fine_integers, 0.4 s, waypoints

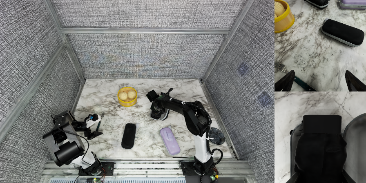R 402 -104 27, 38 -16 -91, -40 -91 -1, 52. L 220 308 105, 27 -74 -61, -94 -35 1, 91. Camera -121 68 877, 64 -1 -77, 0 -100 0
40190,-10361,2681,29306,-6216,6335,5159,21999,30765,10478,20048,-13879,9702,9131

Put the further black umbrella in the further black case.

39990,-10360,2681,29321,-6052,6231,6468,21937,30704,10586,20014,-13983,9726,9240
